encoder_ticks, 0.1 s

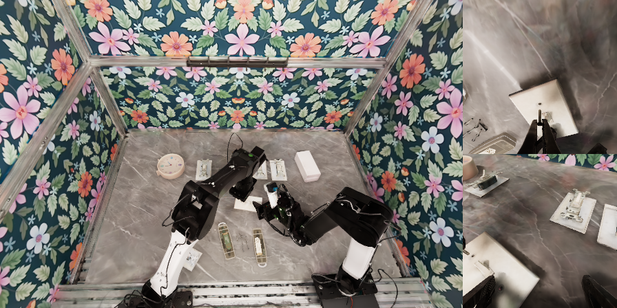R joints 38 106 24 53 13 8, 332 -92 38, 81 35 -48, 39 -92 -1, 91. L joints -43 133 115 -72 2 -93, 334 2 66, -1 0 -100, 77 -63 -1, 5. Camera -108 106 923, 61 -8 -79, -11 -99 2
2480,3255,2317,2656,2199,2140,91,1560,3563,3361,1226,2075,994,5

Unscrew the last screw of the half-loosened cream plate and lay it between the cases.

2479,3259,2315,2700,2194,2135,92,1560,3557,3357,1230,2069,993,0
